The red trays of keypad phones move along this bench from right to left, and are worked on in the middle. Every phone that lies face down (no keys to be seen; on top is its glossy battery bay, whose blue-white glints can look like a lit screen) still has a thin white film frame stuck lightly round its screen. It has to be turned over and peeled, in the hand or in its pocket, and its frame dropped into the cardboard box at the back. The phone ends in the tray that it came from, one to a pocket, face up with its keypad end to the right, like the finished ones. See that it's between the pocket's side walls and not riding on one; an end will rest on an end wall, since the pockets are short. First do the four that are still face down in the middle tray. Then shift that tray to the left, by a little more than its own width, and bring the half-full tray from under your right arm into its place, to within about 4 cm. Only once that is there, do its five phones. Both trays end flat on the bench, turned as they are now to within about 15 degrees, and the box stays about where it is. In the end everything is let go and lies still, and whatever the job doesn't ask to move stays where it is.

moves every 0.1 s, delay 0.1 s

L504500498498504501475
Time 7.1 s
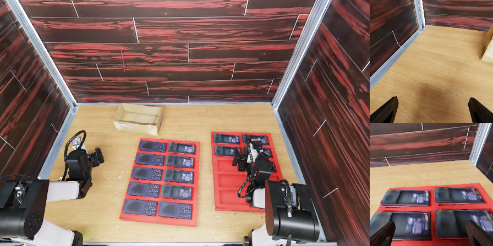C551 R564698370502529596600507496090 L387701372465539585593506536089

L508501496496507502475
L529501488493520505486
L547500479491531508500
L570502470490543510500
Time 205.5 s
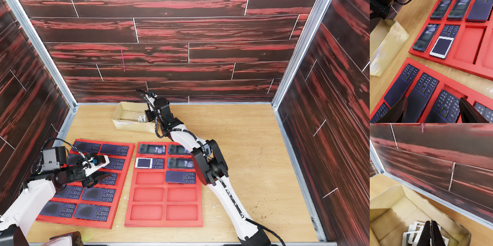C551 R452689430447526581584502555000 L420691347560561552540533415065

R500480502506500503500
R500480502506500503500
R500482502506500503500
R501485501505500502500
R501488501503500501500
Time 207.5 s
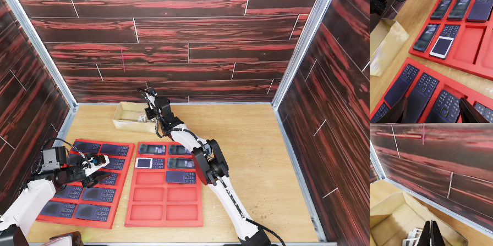C551 R452685431446520582584501555000 L420691347560561552540533415065

hold
hold
hold
hold
hold
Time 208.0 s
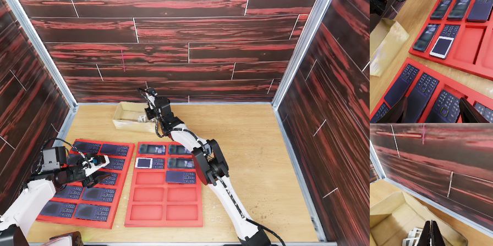C551 R452685431446520582584501555000 L420691347560561552540533415065

hold
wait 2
R500498496496500501500
R500494493492500502500
R501486476481501502500
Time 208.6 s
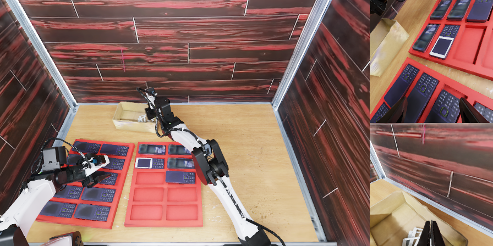C551 R453685431446522581584501555000 L420691347560561552540533415065

R502477460472501504500
R503479440464503503530
R503491426458504502530
R500515416453505499520
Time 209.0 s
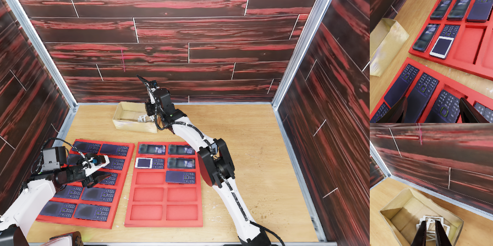C551 R456673422448536577585515551019 L420691347560561552540533415065

R501537413449506496500
R505550413447509492500
R509548413448511491500
R512543412451513488500
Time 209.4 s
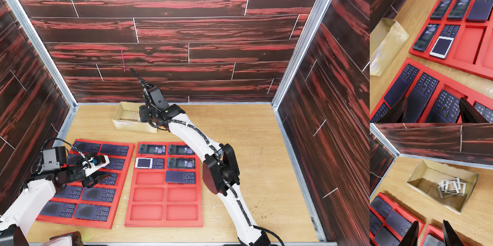C551 R454672398451565558587533537029 L420691347560561552540533415065

R513545410452514485500
R514551416457513482500
R514565422460511479500
R515580441465508477500
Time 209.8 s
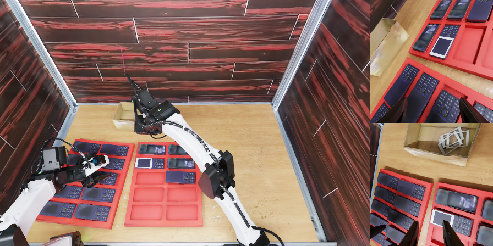C551 R455673375460584536592537516029 L420691347560561552540533415065

R513580459472506479500
R511572476480504483500
R508563484484503486500
R506560488487502487500
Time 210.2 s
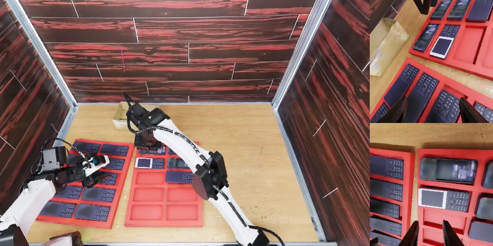C551 R457688365474595517597525504029 L420691347560561552540533415065

R505561490488501488500
R505556490489501489500
R505547490490501490500
R505539490492501492500
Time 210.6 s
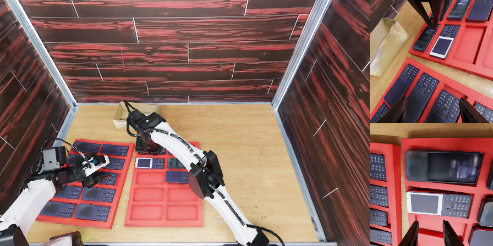C551 R458698364480597512598520502029 L420691347560561552540533415065

R504533490492501492500
R505529490493501493500
R504527490493501494500
R505528489493501493500
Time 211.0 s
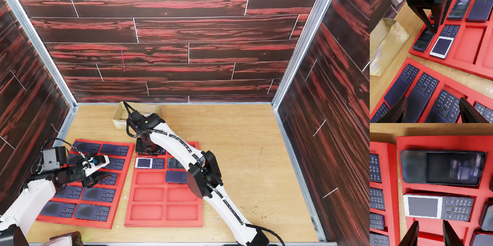C551 R458700365481598511598519502029 L420691347560561552540533415065

R505528489493501493500
R505526490494501494500
R504520492495500495500
R502509495498500497500
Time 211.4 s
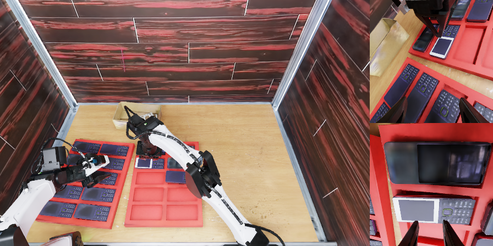C551 R459706363486599506599514500029 L420691347560561552540533415065

hold
R499495501
R499494502
R499494503
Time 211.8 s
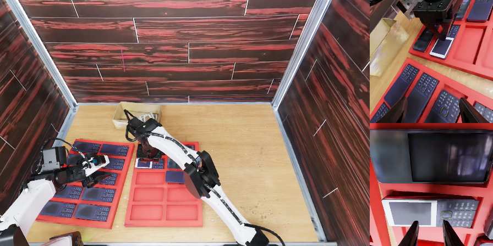C551 R459709361488599504599512500029 L420691347560561552540533415065

R499494502
R500496502
R501499501
hold
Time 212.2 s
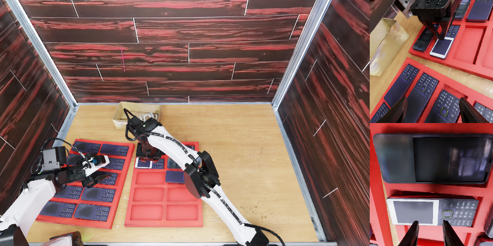C551 R458708362487599505599513500029 L420691347560561552540533415065

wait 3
R502499500
R503499500
R503503500499500499500
R503504501
R501507502499500499500
R500513502498500499500
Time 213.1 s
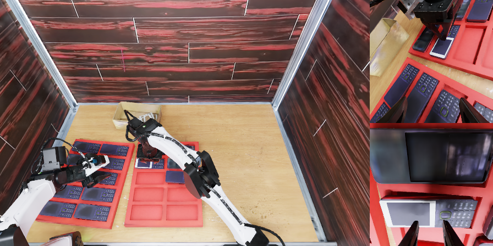C551 R459709361489599504599511500029 L420691347560561552540533415065

R500515501
R501518501497500498500
R501517500497500498500
R501515500498500498500
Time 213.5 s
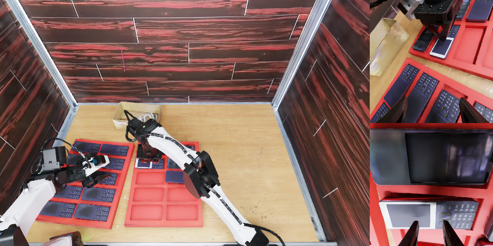C551 R459710362489599504599511500029 L420691347560561552540533415065

R500511500
R500508501
R501508501
R501508501
R500508501
R501508500
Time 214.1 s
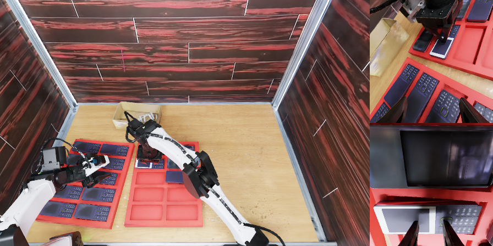C551 R459712362490599503599510500029 L420691347560561552540533415065

R501506500
R500503500
R500503499
R500505499
R500507500499500499500
R501508500
R500508500
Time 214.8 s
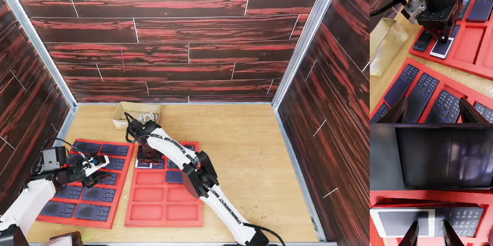C551 R459713361490599502600510500029 L420691347560561552540533415065

R500508500
R500508499
R500508500498500499470
R500508500498500499470
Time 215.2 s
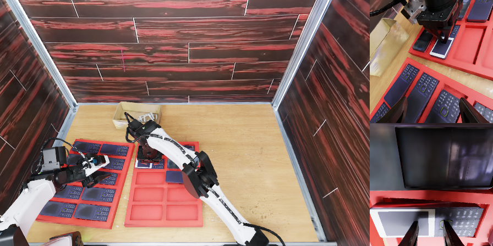C551 R459713361490599502599510500020 L420691347560561552540533415065

R502508499498500499488
R505508496498500497494
R505508496498500497494
R505508496498500497494
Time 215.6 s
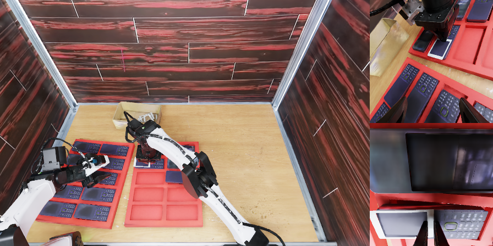C551 R458713362488599503599512500006 L420691347560561552540533415065

R505508496498500497494
R505508496498500497494
R505504495498500498494
R504500495
R503492494500499499494
R501483494501499501494
R500475495502499502494
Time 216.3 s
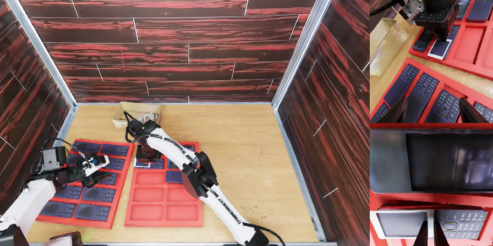C551 R458713362488599503599512500006 L420691347560561552540533415065

R500468495503499504494
R500465495504499504494
R499463495504499504494
R498463496504499505494
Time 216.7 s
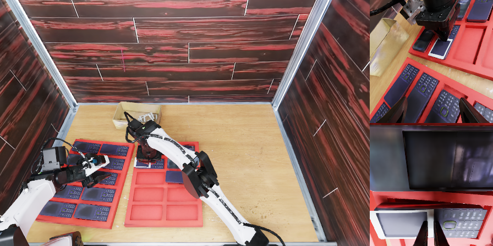C551 R458713362489599503599511500006 L420691347560561552540533415065

R498463498505499505494
R498464498505499505494
R497464499505499505494
R497464499505499505494
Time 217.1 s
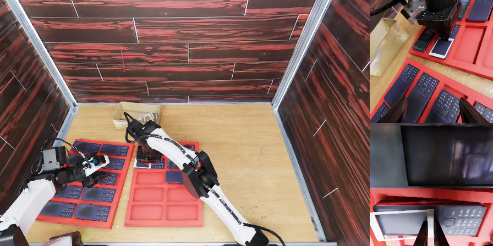C551 R459712361489599503599511500006 L420691347560561552540533415065

R497465500505499505494
R497466500505499505494
R497473500504499504494
R499484500502500502494
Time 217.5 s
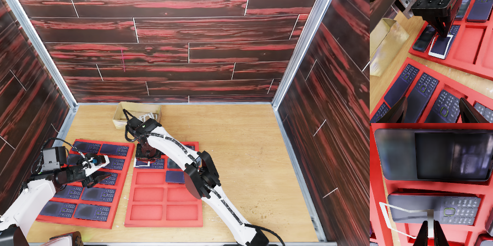C551 R458706361486599506599514501006 L420691347560561552540533415065

R500496500
R501504500
R501506500
R500507500
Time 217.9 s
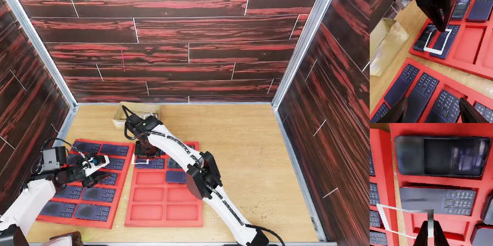C551 R458702361484598507599516502006 L420691347560561552540533415065

R500506501
R499506501
R500506501
R500508500
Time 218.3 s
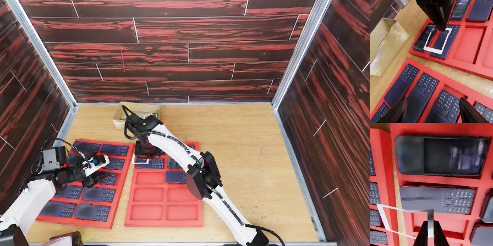C551 R458701361484598508599516502006 L420691347560561552540533415065

R501510500
R501509500
R501506500
hold
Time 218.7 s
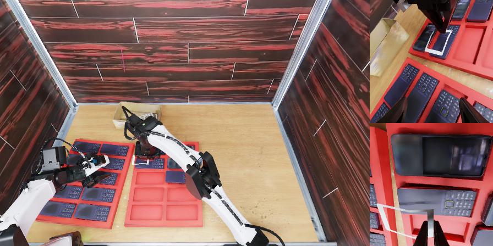C551 R458703361485599506599515502006 L420691347560561552540533415065

hold
hold
R500496500501500501494
R500492500
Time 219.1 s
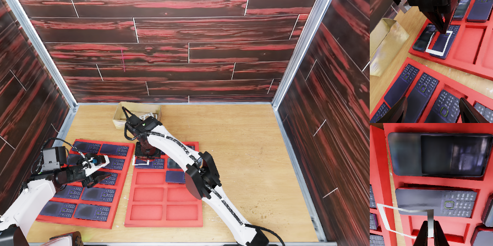C551 R458704361486599506599514501006 L420691347560561552540533415065

R499475501504500505494
R498457502507500508494
R497437504512498512494
R496417507517496517494
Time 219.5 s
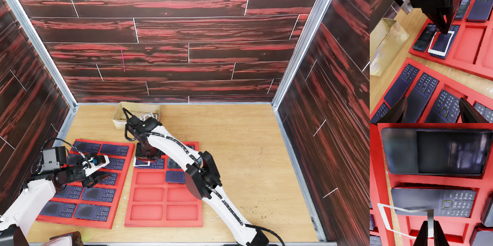C551 R459703360486599506599514501006 L420691347560561552540533415065

R494410524528490522494
R493412540537485524494
R489430564546482523494
R487444586554481522494
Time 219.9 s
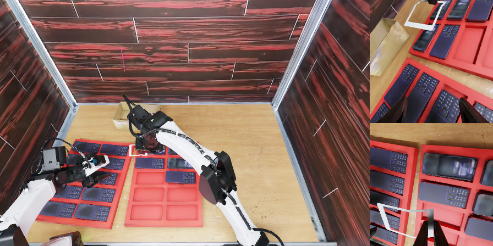C551 R458683363468592524595529515006 L420691347560561552540533415065

R485459599559482517494
R482462602564483514494
R479454602567486512494
R478452602568489510494
